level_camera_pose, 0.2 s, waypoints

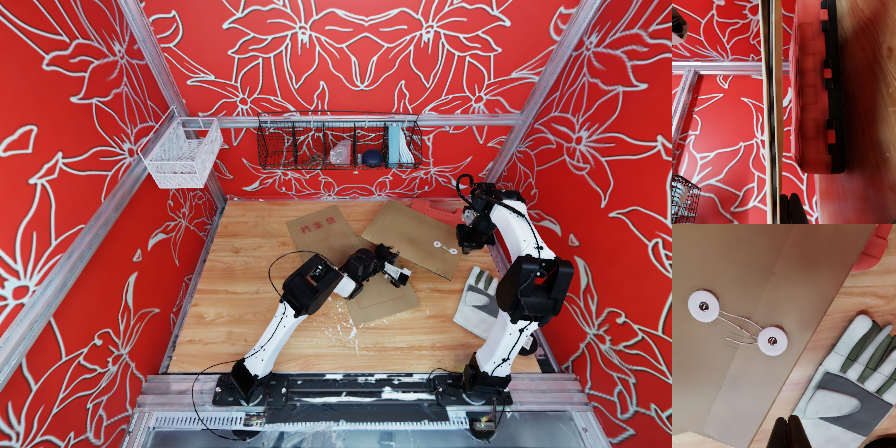R 414 725 506, 1 100 8, 99 0 -12, 0. L 219 798 555, 82 1 57, 0 100 -2, 3. Camera 881, -1 76 65, 100 1 0
R604681376501600508599500488000 L555700389582501557500600498003

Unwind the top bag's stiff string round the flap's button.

R600686378492600501599508488000 L555700389582501557500600498000
